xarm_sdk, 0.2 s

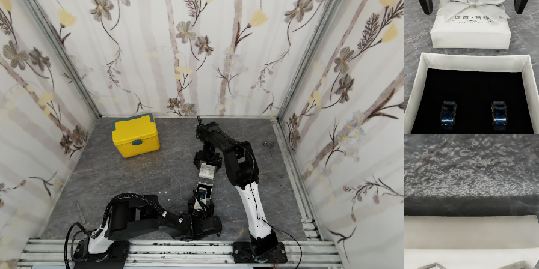R 361 -108 33, -24 3 -97, -17 -99 1, 88. L 216 -85 12, 90 -14 -41, -16 -99 0, 69. Camera -119 -78 886, 64 0 -77, 1 -100 1
right.set_servo_cartesian([360.7, -107.7, 33.1, 179.2, 14.2, -9.7])
right.set_gripper_position(786)
left.set_servo_cartesian([215.6, -84.7, 11.8, -179.5, -65.6, -9.4])
left.set_gripper_position(615)

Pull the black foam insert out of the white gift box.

right.set_servo_cartesian([343.0, -105.8, 73.8, 179.5, 14.5, -9.7])
right.set_gripper_position(744)
left.set_servo_cartesian([213.8, -86.1, 12.9, -179.4, -65.0, -10.4])
left.set_gripper_position(581)
